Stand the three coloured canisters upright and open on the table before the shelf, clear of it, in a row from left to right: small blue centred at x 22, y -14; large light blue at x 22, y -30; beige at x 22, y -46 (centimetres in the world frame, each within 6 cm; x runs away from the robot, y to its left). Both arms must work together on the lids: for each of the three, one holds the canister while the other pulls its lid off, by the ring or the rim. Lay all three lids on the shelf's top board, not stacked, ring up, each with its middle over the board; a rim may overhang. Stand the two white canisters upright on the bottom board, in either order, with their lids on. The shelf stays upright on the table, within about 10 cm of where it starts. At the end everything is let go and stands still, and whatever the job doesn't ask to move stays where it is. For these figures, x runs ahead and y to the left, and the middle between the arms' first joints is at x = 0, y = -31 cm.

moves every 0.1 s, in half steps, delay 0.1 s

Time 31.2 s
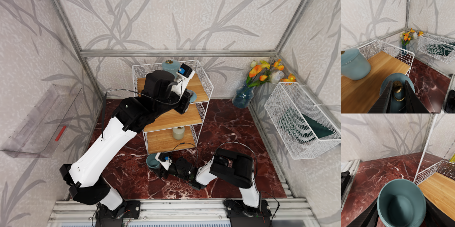C550 R475697333411521542543501590075 L520599362562536570573505432026

R489528503500508500490 L530506543
R492536506500508500490 L530498543
R493530502502506501490 L529502539
R492514500503506505490 L523504531
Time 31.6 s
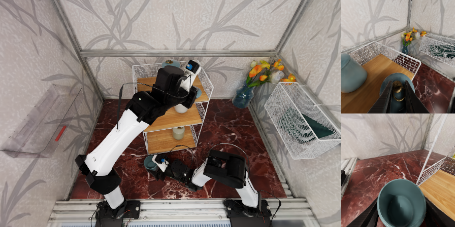C550 R473703334413524543545501589075 L525600369561536570574505433026

R492502500504506507490 L514510518
R496500499504504507490 L506516510
R500500500503504505490 L502518507
R502502501 L499522504
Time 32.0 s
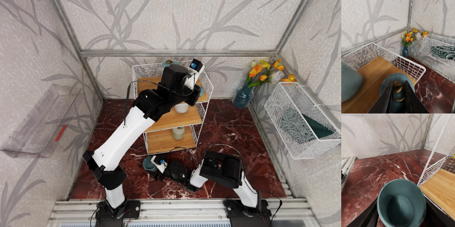C550 R472703334413522544546501589075 L528603372561537570574505433026

L496510499
R502504499 L493500496
R502506499 L489492493505498495490
R502506499 L489492493505498497490
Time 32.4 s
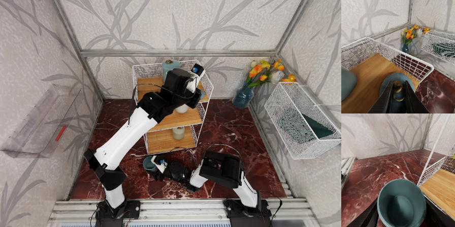C550 R472704334413522545546501589075 L529607373561538570574505433026

R502506499 L489492493
R502506499 L489492493
R502504499 L489492493
R502504499 L487492493
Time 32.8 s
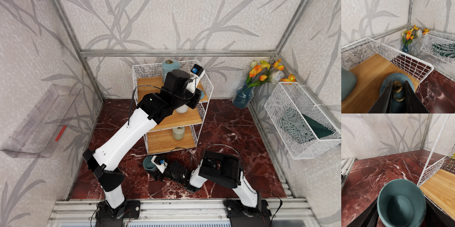C550 R472704334413521545546501589075 L529607373561537570574505433026

R502504499 L487490493
R502504499 L489492493
R502504499 L493494496
R502504499 L496500499
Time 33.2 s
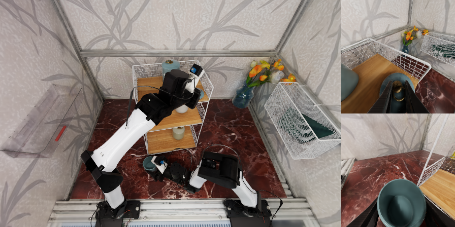C550 R472704334413520546547500588075 L528606372562535570574505433026

R502504499
R502504499 L499504502
R502504499 L499504502
R502504499 L499504502
R502504499 L500504500
R502504499 L500504500
